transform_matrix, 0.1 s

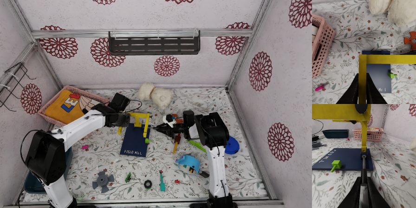R 416 -79 32, 13 97 -19, 99 -13 1, 14. L 398 109 139, 49 -7 -87, -14 -99 0, 12. Camera -136 -55 900, 65 -1 -76, -2 -100 0
right matrix: 0.018 0.991 0.132 0.416 0.188 -0.133 0.973 -0.079 0.982 0.007 -0.189 0.032; gripper: 0.014
left matrix: 0.863 -0.141 0.486 0.398 -0.120 -0.990 -0.073 0.109 0.491 0.004 -0.871 0.139; gripper: 0.012

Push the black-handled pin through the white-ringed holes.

right gripper: 0.011
left matrix: 0.860 -0.140 0.491 0.400 -0.119 -0.990 -0.074 0.109 0.497 0.005 -0.868 0.133; gripper: 0.000
